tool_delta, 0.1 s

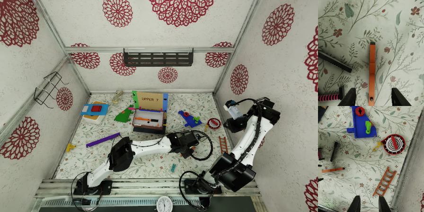R 362 607 378, -17 87 47, 94 0 34, 21. L 175 813 324, 43 87 24, 50 -1 -86, 44. Camera 879, 0 77 64, 100 0 0

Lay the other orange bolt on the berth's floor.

R500500500500500500501 L501499501500500500499
